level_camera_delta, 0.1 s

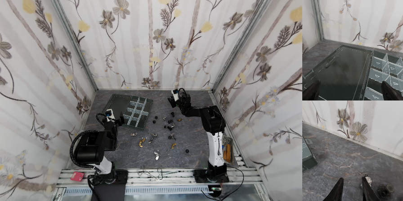R 181 824 702, -53 35 77, 83 2 56, 27. L -250 775 499, -11 16 98, 98 -12 13, 93. Camera 907, 1 77 63, 100 -2 0

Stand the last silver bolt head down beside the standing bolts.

R480492463489492490499 L500500500
